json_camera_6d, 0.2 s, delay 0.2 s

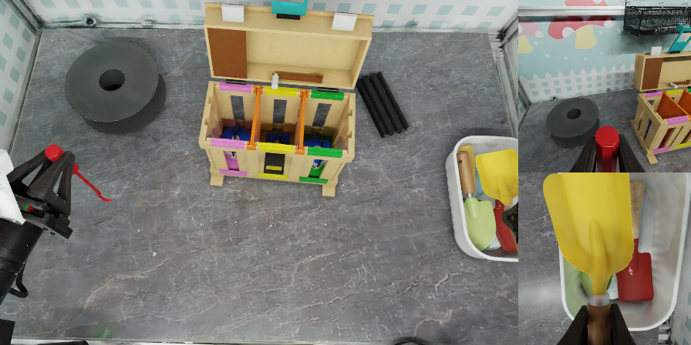R 430 75 607, 2 0 100, 100 3 -2, 21. L -265 -15 477, 28 -85 44, 96 26 -10, 18. Camera 729, -1 -33 -94
{"right": {"position": [0.430, 0.075, 0.607], "rotation": [0.029, -1.000, 0.001, 0.999, 0.029, -0.018], "gripper": 0.021}, "left": {"position": [-0.265, -0.015, 0.477], "rotation": [0.027, -0.450, -0.893, 0.960, 0.260, -0.102], "gripper": 0.018}}

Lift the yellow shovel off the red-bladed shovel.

{"right": {"position": [0.373, 0.083, 0.575], "rotation": [0.065, -0.998, 0.011, 0.997, 0.065, -0.035], "gripper": 0.000}, "left": {"position": [-0.265, -0.015, 0.477], "rotation": [0.029, -0.450, -0.893, 0.960, 0.261, -0.100], "gripper": 0.000}}
